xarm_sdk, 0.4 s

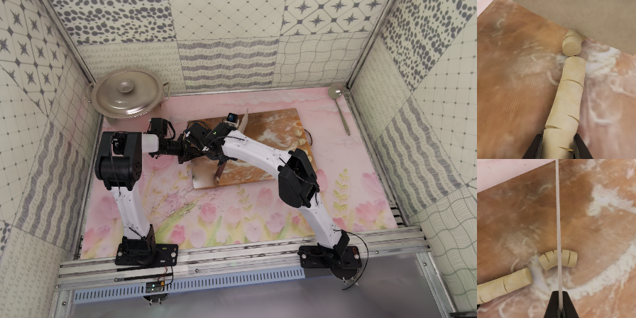R 356 31 124, 60 -26 -76, -34 -94 6, 3. L 389 154 35, 21 -85 -48, -97 -24 1, 25. Camera -185 20 944, 51 -1 -86, 1 -100 2
right.set_servo_cartesian([355.5, 31.3, 124.0, 175.8, -40.4, -17.2])
right.set_gripper_position(29)
left.set_servo_cartesian([388.5, 154.1, 34.6, 179.2, -61.3, -75.1])
left.set_gripper_position(237)

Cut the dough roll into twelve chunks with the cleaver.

right.set_servo_cartesian([354.5, 33.6, 135.5, 178.6, -40.1, -19.0])
right.set_gripper_position(0)
left.set_gripper_position(233)
